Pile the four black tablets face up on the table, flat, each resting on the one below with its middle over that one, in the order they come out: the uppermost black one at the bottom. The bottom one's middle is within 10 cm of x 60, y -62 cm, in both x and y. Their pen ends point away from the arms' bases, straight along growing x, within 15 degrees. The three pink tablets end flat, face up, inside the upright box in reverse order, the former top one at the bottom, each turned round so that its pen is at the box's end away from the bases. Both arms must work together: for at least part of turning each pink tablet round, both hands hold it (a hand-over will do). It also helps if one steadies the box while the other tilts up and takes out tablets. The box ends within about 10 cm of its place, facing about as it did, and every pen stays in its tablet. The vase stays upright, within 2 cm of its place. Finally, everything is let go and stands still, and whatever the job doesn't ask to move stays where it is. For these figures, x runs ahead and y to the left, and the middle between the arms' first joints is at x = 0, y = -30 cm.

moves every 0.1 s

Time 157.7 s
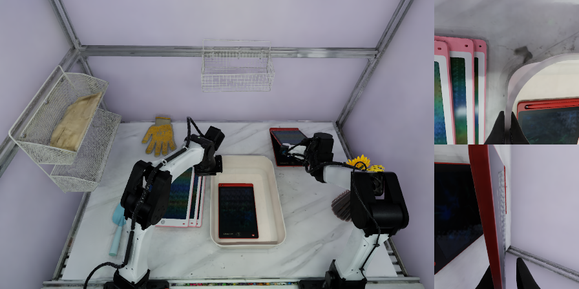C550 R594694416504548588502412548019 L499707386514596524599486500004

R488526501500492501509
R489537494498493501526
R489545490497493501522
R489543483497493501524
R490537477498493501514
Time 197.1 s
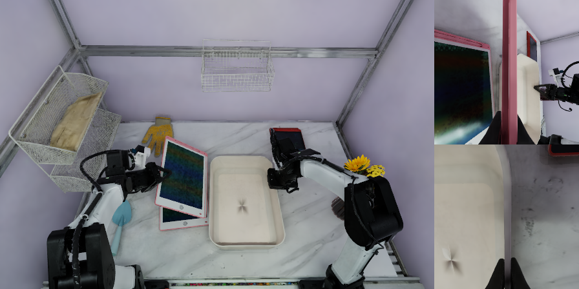C550 R559707372486597521599514500004 L463683370569551552560420499011

L500536502502499504490
L497535503502499505490
L494535504501499506490
L489532504501499508514
L484530505502500510500
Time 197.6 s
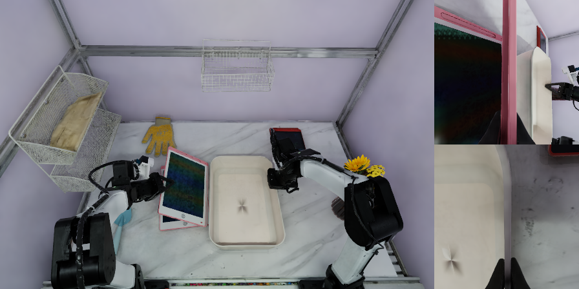C550 R559707372486597521599514500004 L463695368568552551561421500018

L481531505502499512508
L479539502500498513500
L482542498497497515515
L484543496495496517517
L487539495494496520532
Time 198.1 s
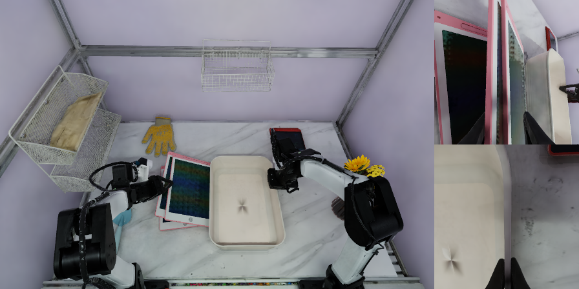C550 R559707372486597521599514500004 L459701370564555554567426497037

L488536495494495521523
L488535493493496526531
L485536492493496530520
L480536487490497533517
L473536481488497534507
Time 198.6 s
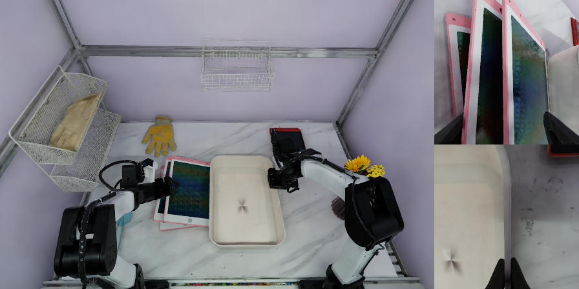C550 R559707372486597521599515500004 L459708371550568554582442497082

L477506487492497530500
L483475495497498526500
L487472499498499519500
L486487497497498515500
L483517486490496512500
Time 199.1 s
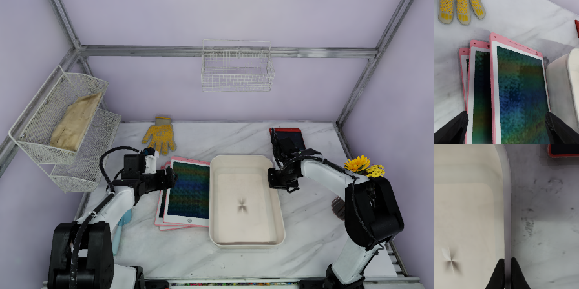C550 R559707372485597521599515500004 L458696373537572559591459493085

L484530480486496511500
L485528482488496510500
L486526484489496510500
L487523486490496509500
L490519489492497507500
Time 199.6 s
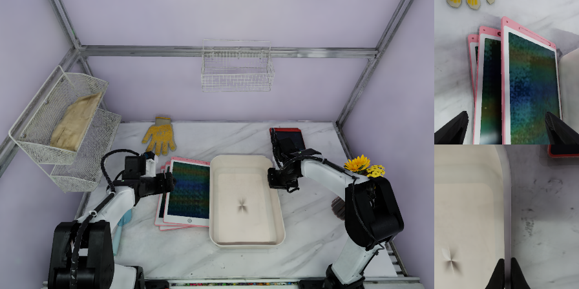C550 R559707372485597521599515500004 L455701370531578554593464498085

L493513493494498505500
L496507496497499503500
L498502499
hold
L501498501
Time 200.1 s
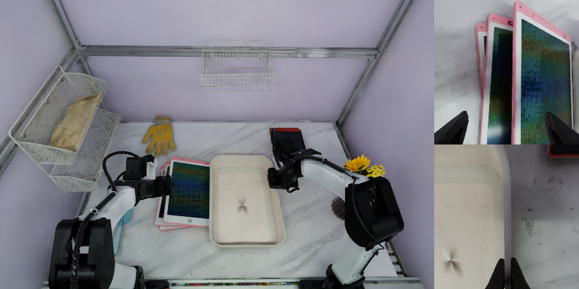C550 R559707372486597521599515500005 L454704368527582551595468501085

L501498501
L501498501
L501498501
L501498501
L501498501
L501498501
L501498501
L509499501500500492495
L517501501500501484495
L522502501500501478492
L525503501499500475495
L523501502499499474493
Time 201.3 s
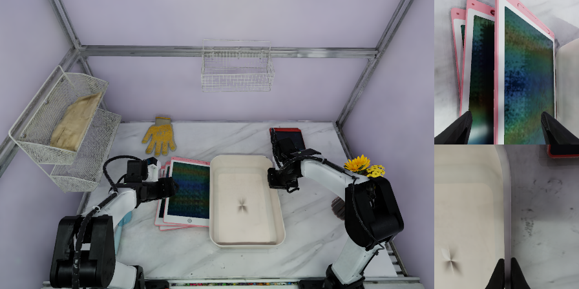C550 R559707372486597521599514500005 L460705367540577549589454499076

L521498504501499473500
L519492506501499472492
L518488508502499472495
L519477510502499474485
L520470510503500476487
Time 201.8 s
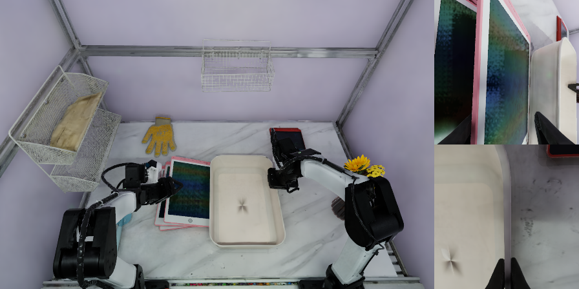C550 R559707372486597521599514500005 L467704368562561549570428502058

L520470509502500481473
L519472507502500485479
R498499502 L517476506502500490469
R498499502 L518478506503501494480
R498499502 L512482506503502496474
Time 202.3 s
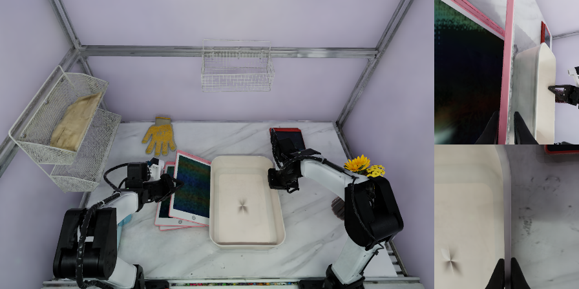C550 R559707372487597520599513499005 L472700369568554549560420504011

R498499502 L504486506504501497484
R498499502 L500487507504500497495
R498499501 L497491507501498498495
R498499501 L488480506501498498495
R498499501 L478469506501498498495
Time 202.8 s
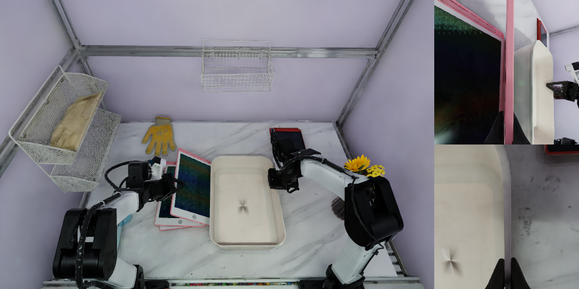C550 R559707372487597520599513500005 L472698369569554548561420501005

R498499501 L470457506501498497495
R498499501 L469448504502500497495
R498499501 L481439502504502498495
R498499501 L494432498504504497495
R498499501 L504427496504505497495
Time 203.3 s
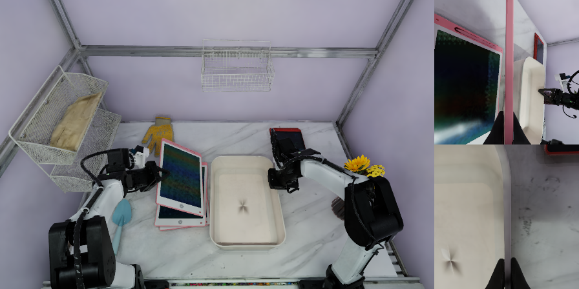C550 R559707372487597520599513500005 L461685372566555551561421507006

R498499501 L507424495504505496495
R498499501 L506443495503504496495
R498499501 L506464494503504496495
R498499501 L506480493502504496495
R498499501 L506484495502503496495
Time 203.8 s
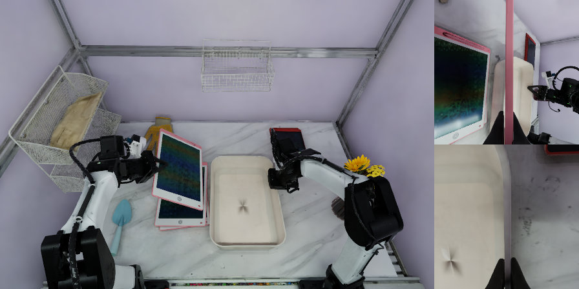C550 R559707372487597520599513500005 L461671371567556550561421507006

R498499501 L505482499505503497495
L505481500506503497495
L504481501506503497495
L503482502506502498495
L502486502505501499495
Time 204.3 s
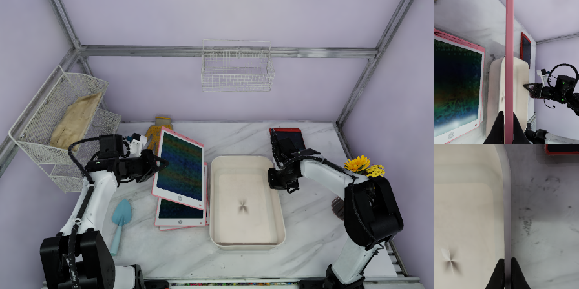C550 R559707372487597520599513500005 L463667370569552550559419503006

L500493501
L499499502
L499501502
L499502502
L499502502
L499502502
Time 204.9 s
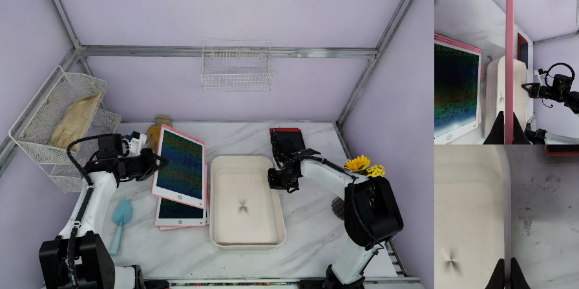C550 R559707372487597520599513500005 L463665370570551550559419501006

L499502501
L499503501
L499503501
L499503500
L499503500
L499503500
L514503498498497500495
L529502496497495500495
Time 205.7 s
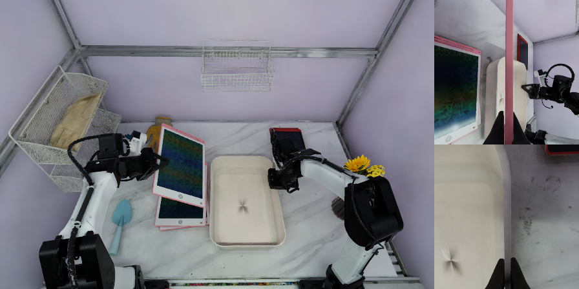C550 R559707372487597520599513500005 L465666371570551551559419501006

L529503495498495500495
L531501492499495500495
L529500494501494500495
L528501495501494501495
L532505494502495500495
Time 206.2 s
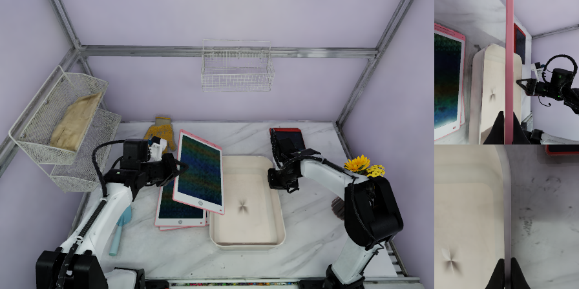C550 R559707372487597520599513500005 L479666366571552548558419502006

L531508496503494500495
L530511497504493500495
L530513498504493499495
L529512499506493499495
L528511500507493498495
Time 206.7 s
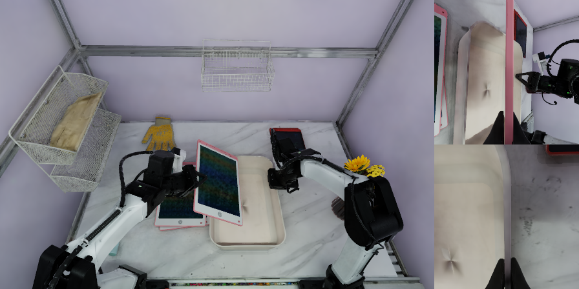C550 R559707372487597520599513500005 L495674360571552547558419503006

L529511501507493498495
L530512502506493498495
L530514503506494498495
L531519506505494498495
L530521507504494499495
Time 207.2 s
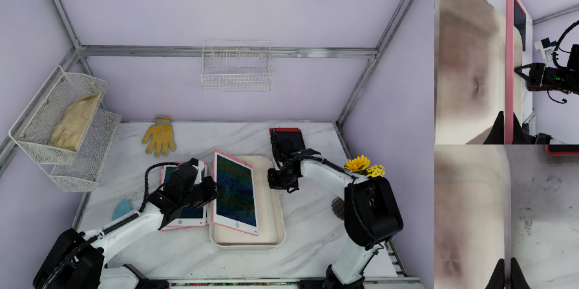C550 R559707372487597520599513500005 L509681355572551546558418500006

L527518509504494498495
L524515509505495498495
L520513509505495498495
L517512509505495499495
L513510508504495499495
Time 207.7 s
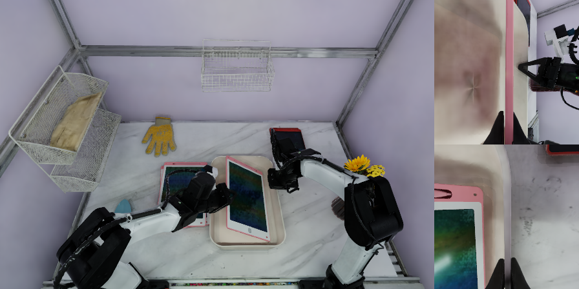C550 R559707372487597520599514500005 L521691354573552545558419500006

L509509507503496499495
L505507507503496500495
L503507506503496500495
L502507505503496500495
L502507504502497500495
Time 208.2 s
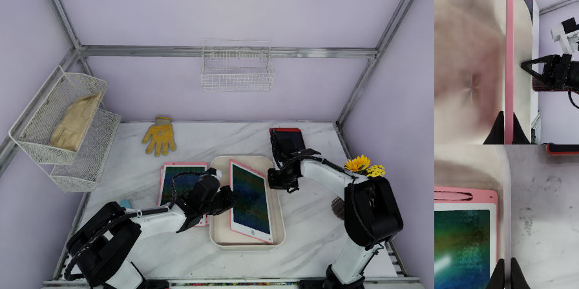C550 R559707372487597520599514500005 L523694353573552544558419500006

L501509504502497501495
L500510503502497501495
L500508503502497501495
L499506503502497501495
L498504504502496501495
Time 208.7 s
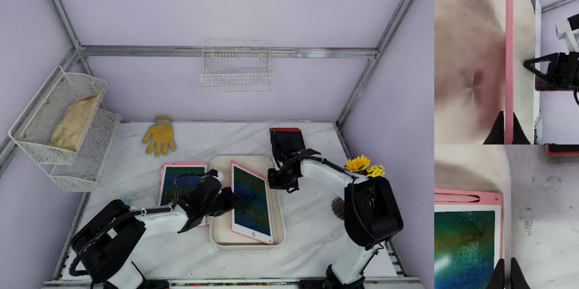C550 R559707372487597520599514500005 L524696353573553543559419501006

L498503504502496501495
L498503504502496501495
L498504504502496501495
L498503504502497501495
L498503503
L498502502
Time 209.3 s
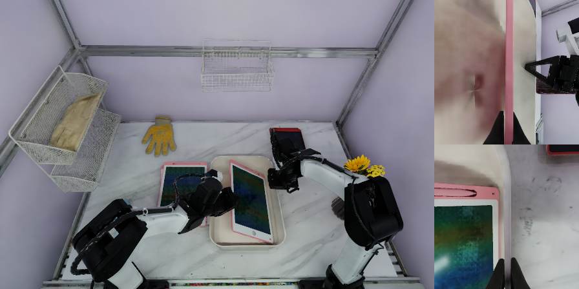C550 R559707372487597520599514500005 L524697354571553546559420501006

hold
hold
hold
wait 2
L503503499499501502516
L506506498499502505516
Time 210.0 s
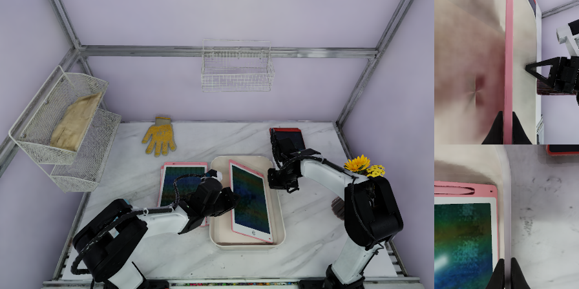C550 R559707372487597520599514500005 L524698354571553547560420501014

L505510498498503511534
L502512498497504515522
L497516497496504521528
L491523495494505526517
L488530493493504529520
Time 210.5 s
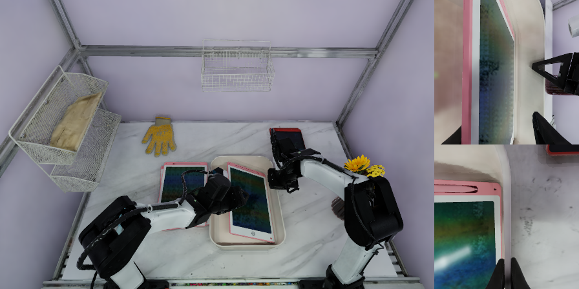C550 R559707372487597520599514500005 L526699355564563544571429500060

L485533492493504531512
L484534491494503532514
L483533490494503532508
L484531491495502532510
L483529491496502532506
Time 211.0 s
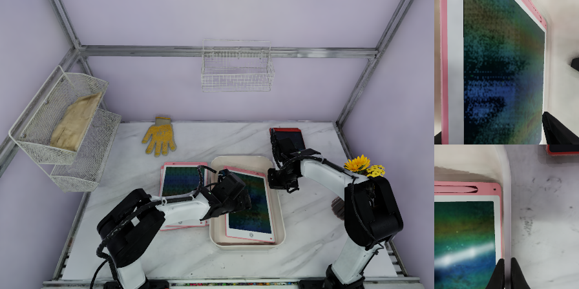C550 R559707372487597520599514500005 L525709355542581541589454501080

L483526490496501532505
L482522490496501532500
L481513489496501532500
L480506488496502532500
L481484488496502526500
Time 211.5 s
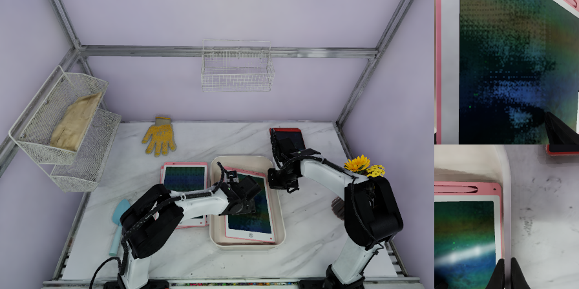C550 R559707372487597520599514500005 L524712355515590541599483502084

L480469488496502521500
L480456488495502516500
L478448488495501514500
L467450492496501511500
L457453496497501508500
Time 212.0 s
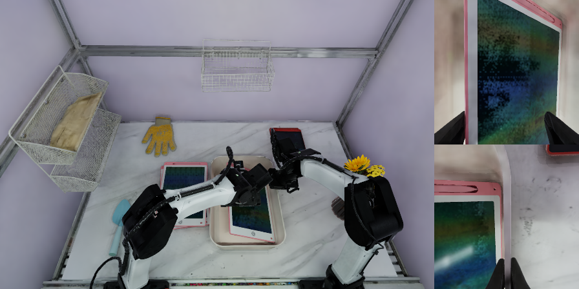C550 R559707372487597520599514500005 L525699355509591540599490500084

L445470499497501506500
L439486504497500503500
L436504503496501503500
L440512501495502502494
L448511503497504500494
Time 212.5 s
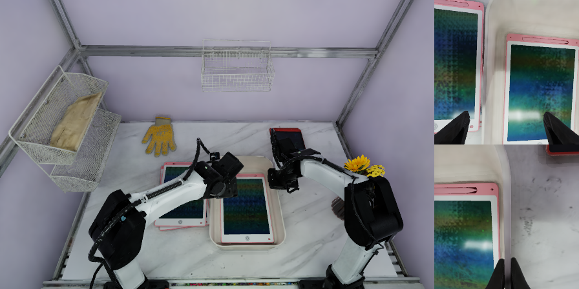C550 R559707372487597520599514500005 L504693360510590542599488503080

L453507504498504498500
L454506505499504497500
L455507504499504496500
L455509503499504496500
L456510502499505496495
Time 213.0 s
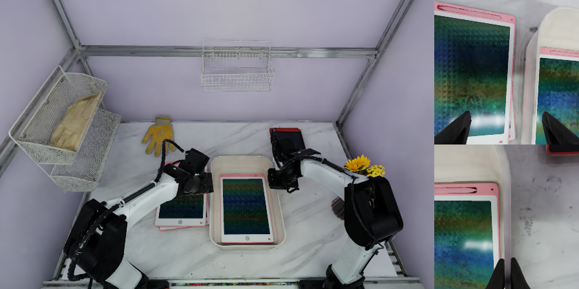C550 R559707372487597520599514500005 L486696366515588544598481505078

L458511502500505495495
L460511502500505495500
L461512502501505495500
L462512502501505495500
L465511500501505495500
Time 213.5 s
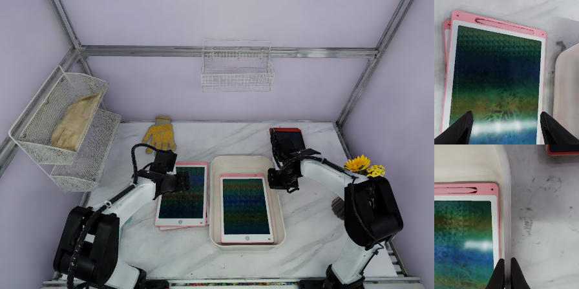C550 R559707372487597520599514500005 L467701371520585548596474506074

L477507497500506496500
L483506496500506496500
L485506495500506496500
L485509493499505496500
L484510492497503497500
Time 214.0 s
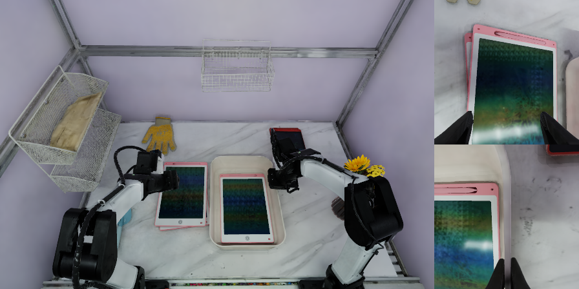C550 R559707372487597520599514500005 L458703374525582552595469503074

L490510491497504497500
L493510490496504498500
L493512489495503498500
L493513488494503498500
L492514488494502498500
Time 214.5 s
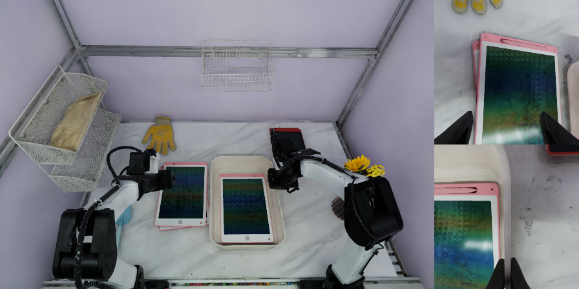C550 R559707372487597520599514500005 L455702375527579555595468500074

L493515487494502498500
L496515487493502498500
L499513487493503498500
L501512487493503498500
L501511487493502498500
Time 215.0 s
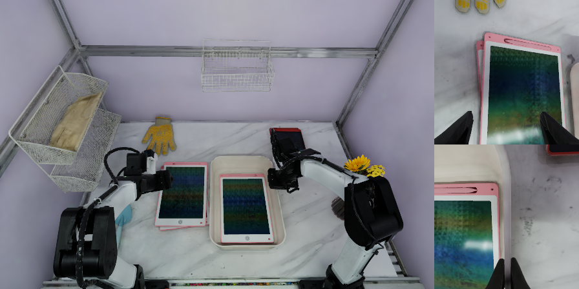C550 R559707372487597520599514500005 L453704376528579555594467500074

L500510487493502499500
L500511486493501499500
L500510486493501499500
L500509488493501499500
L501507491495501499500
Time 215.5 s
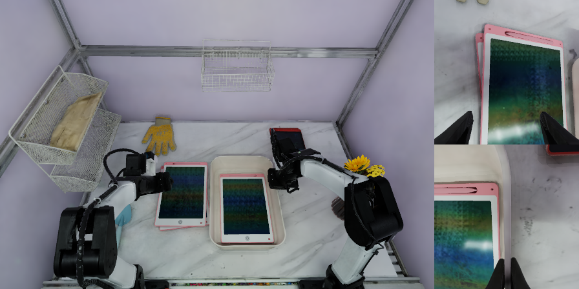C550 R559707372487597520599514500005 L453706373529581551594466500074

L500504495497500500500
L501501498
hold
hold
hold
L499506500
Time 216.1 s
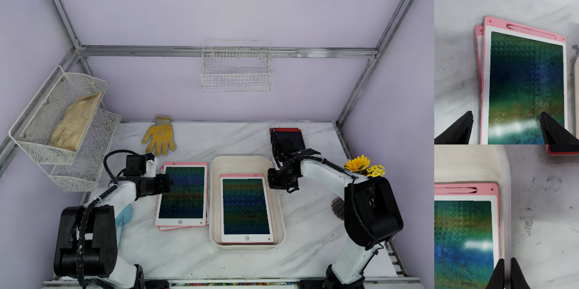C550 R559707372487597520599514500005 L453706372530582549594466501074

L497512500
L497515501
L497513504
L497506507503500500500
L497503508504500500500
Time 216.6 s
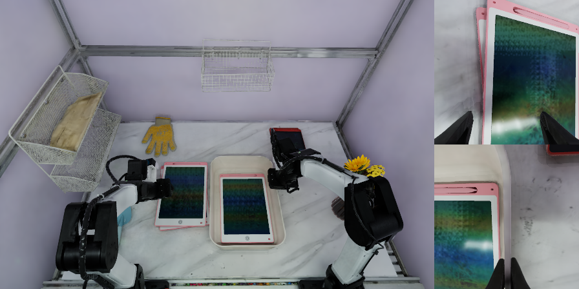C550 R559707372487597520599514500004 L453712370529583547594466502074

L497504508504500500500
L498506507503500500500
L499508506
L499507506503500500500
L499503506504500500500
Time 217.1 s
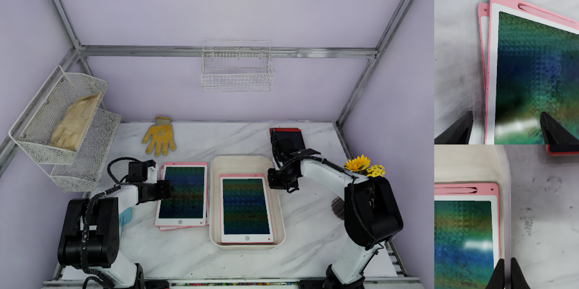C550 R559707372487597520599514500004 L453716370529583547594466502074

L499500506504500500500
L499498507503500500500
L499497507
L499498506
L499497506
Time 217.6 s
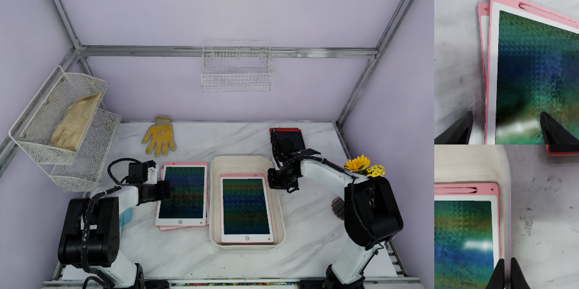C550 R559707372487597520599514500004 L453716371529583548594466502074

L499497506
L499497505
L499497504
L500497503
L500497503
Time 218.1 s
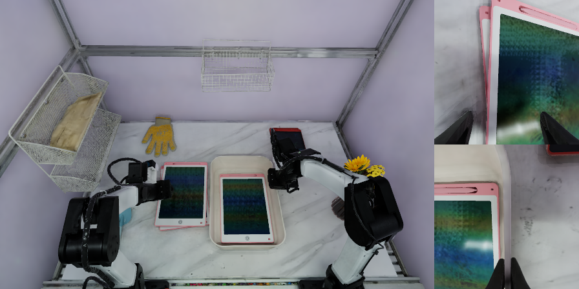C550 R559707372487597520599514500004 L452716371529582549594466501074

L500497503
L500498502
L500498501
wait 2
L513500500
L526500500
L530501501
